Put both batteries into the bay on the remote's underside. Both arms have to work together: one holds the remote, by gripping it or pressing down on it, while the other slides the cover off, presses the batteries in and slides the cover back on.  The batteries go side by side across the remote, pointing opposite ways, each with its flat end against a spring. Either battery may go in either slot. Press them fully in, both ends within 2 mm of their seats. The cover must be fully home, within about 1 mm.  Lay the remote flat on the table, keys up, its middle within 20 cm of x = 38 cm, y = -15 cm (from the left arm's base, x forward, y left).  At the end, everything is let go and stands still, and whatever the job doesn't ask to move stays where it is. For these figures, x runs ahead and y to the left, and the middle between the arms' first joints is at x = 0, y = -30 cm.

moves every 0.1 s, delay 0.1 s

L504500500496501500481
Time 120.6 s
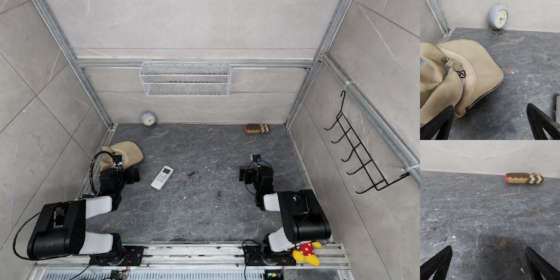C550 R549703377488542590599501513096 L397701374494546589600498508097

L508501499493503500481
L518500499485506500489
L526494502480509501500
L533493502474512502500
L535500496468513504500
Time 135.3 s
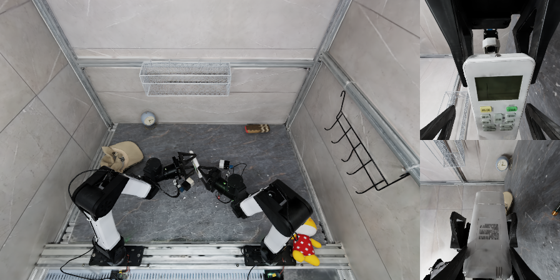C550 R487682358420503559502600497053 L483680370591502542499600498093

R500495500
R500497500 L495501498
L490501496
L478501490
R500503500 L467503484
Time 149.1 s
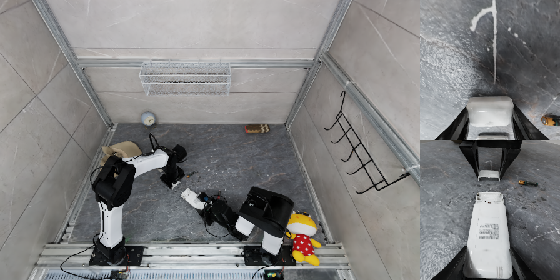C550 R487719334434550556564499577053 L454720361498600498564503577053

R504509496497500497490
R504509496497500497490
R504509497497500497490
R504509497497500497490
R504509496497500497490
R504509496497500497490 L500500501
R504509496497500497490 L501499501500500500500
R504509497497500497490 L502498500499500499519
R504509497497500497490 L503497500498499498519
R504509496497500497490 L503493499498499498514
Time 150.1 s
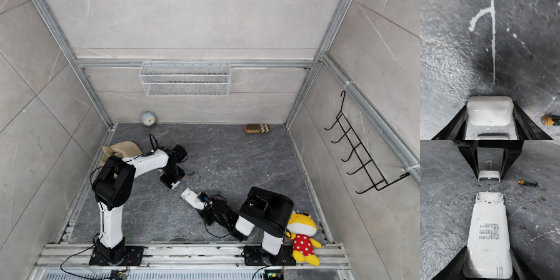C550 R487719334434550556564499577053 L454721361499600498564502577064

R504509496497500497490 L503490498498499498500
R504509496497500497490 L503480498
R504509497497500497490 L504470499
R504509497497500497490 L510462499498503498500
R504509496497500497490 L517456499499506498500
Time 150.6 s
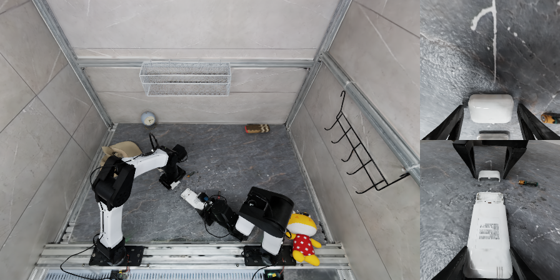C550 R487719334434550556564499577053 L454719361498600497564503576071

R504509496497500497490 L534461494500515498460
R504509496497500497490 L549470487499523498460
R504509497497500497490 L563480482498531499474
R504509497497500497490 L568490482497535500495
R504509496497500497490 L569496482497537501500
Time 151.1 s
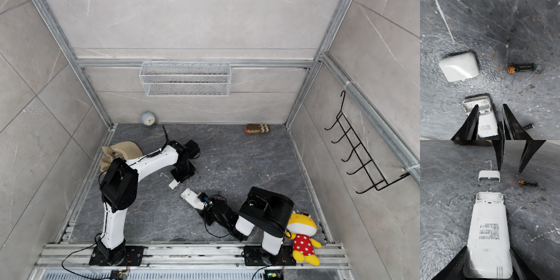C550 R487719334434550556564499577053 L472709360501600501582499558030

R504509496497500497490 L568495482497538501500
R504509496497500497490 L566493483498538501500
R504509497497500497490 L565492483498538501500
R504509497497500497490 L551498484498533502500
R504509496497500497490 L538505484497528503500
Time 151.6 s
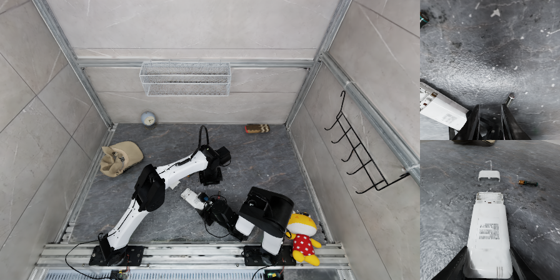C550 R487719334434550556564499577053 L503710355503600502599497512029

R504509496497500497490 L514510486496518504500
R504509496497500497490 L501512491496510504500
R504509497497500497490 L493506494497504503500
R504509497497500497490 L495502497
R504509496497500497490 L497498499
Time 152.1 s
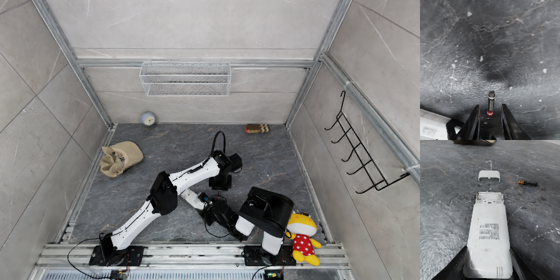C550 R487719334434550556564499577053 L510716351499600499600501491029

R504509496497500497490 L501492501
R504509496497500497490 L501491501
R504509497497500497490 L500491501
R504509497497500497490 L500491501
R504509496497500497490 L500491501
R504509496497500497490 L500491501
R504509496497500497490 L500491501
R504509497497500497490 L501491501
R504509497497500497490 L501492500
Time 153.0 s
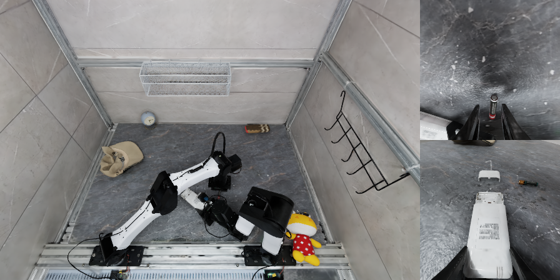C550 R487719334434550556564499577053 L510717351499600499600501491029

R504509496497500497490 L501494500
R504509496498500497490 L500497499
R504509496497500497490 L500496500
R504509497497500497490 L501497500
R504509497497500497490 L501497500
R504509497497500497490 L501497500
R504509496497500497490 L501497500
R504509496498500497490 L501497500
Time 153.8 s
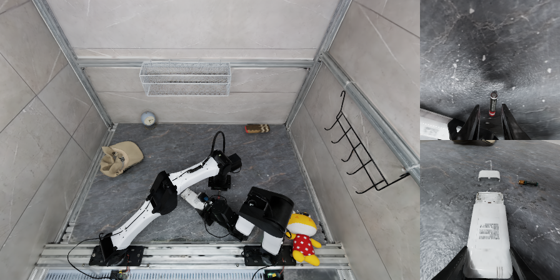C550 R487719334434550556564499577053 L510716351499600499600501491029

R504509496498500497490
R504509497497500497490
R504509497497500497490
R504509497497500497490
R504509496497500497490 L501504499500501500500
R504509496497500497490 L502506499500503500500
R504509496497500497490 L503512498500505500500
R504509497497500497490 L505519497500507500500
R504509497497500497490 L504523497499505500500
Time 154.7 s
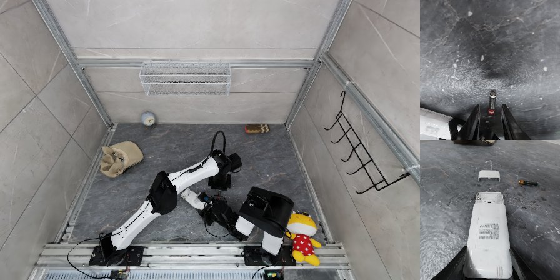C550 R487719334434550556564499577053 L510715351500600499599500489029

R504509497497500497490 L503523498500504500500
R504509496497500497490 L503519499
R504509496498500497490 L503516499
R504509496497500497490 L504510499
R504509497497500497490 L503508499
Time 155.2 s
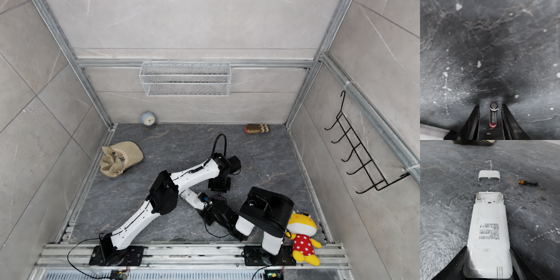C550 R487719334434550556564499577053 L510720351500600499599500486029

R504509497497500497490 L501508498
R504509496497500497490 L501508498
R504509496497500497490 L501508497
R504509497497500497490 L501507497
R504509497497500497490 L501505498
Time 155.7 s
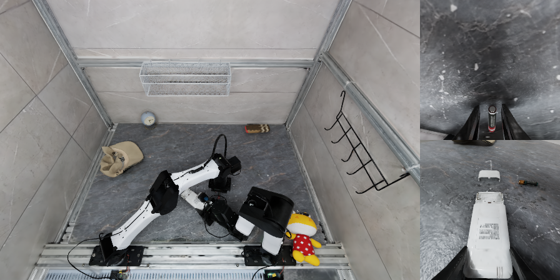C550 R487719334434550556564499577053 L510721351500600499599500486029

R504509496497500497490 L501504499
R503509496498500497490 L500504499
R504509496497500497490 L501504499
R504509497497500497490 L501503499
R504509497497500497490 L500503499
R504509497497500497490 L500503499
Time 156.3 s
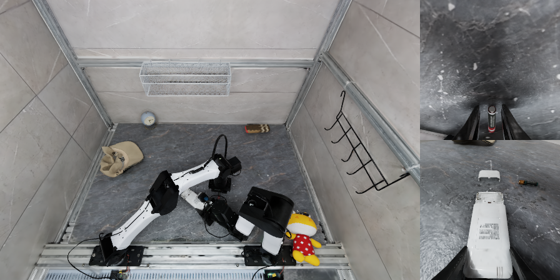C550 R487719334434550556564499577053 L511721351500600500599500485029

R504509497498500497490 L500503500
R504509496498500497490 L499503500
R503508496497500497490 L499503500
R504509497497500497490 L499503500
R504509497497500497490 L499503500499500501478
R504509497497500497490 L499503500499500501478
R504509496498500497490 L499503500499500501489
R504509497498500497490 L499503500
R504509497497500497490 L499503501
